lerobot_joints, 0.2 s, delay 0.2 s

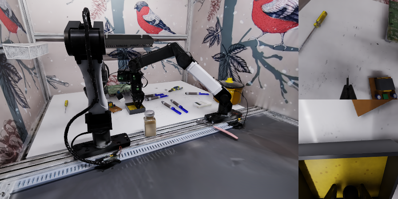R joints 53 141 120 -71 1 -32, 284 67 22, -1 -2 -100, 100 -9 -1, 34. L joints -9 72 27 3 -16 -21, 333 299 95, 75 17 -64, 30 -95 9, 3. Camera -511 336 390, 85 -37 -37, -40 -92 0
{"right_j1.pos": 53.1, "right_j2.pos": 140.6, "right_j3.pos": 119.6, "right_j4.pos": -71.0, "right_j5.pos": 1.1, "right_j6.pos": -32.4, "right_grip.pos": 36, "left_j1.pos": -8.8, "left_j2.pos": 71.9, "left_j3.pos": 27.3, "left_j4.pos": 3.3, "left_j5.pos": -16.5, "left_j6.pos": -21.5, "left_grip.pos": 3}

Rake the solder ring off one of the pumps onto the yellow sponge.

{"right_j1.pos": 53.0, "right_j2.pos": 140.0, "right_j3.pos": 119.4, "right_j4.pos": -70.6, "right_j5.pos": 1.1, "right_j6.pos": -32.4, "right_grip.pos": 36, "left_j1.pos": -8.8, "left_j2.pos": 71.9, "left_j3.pos": 27.3, "left_j4.pos": 3.3, "left_j5.pos": -16.5, "left_j6.pos": -21.5, "left_grip.pos": 0}
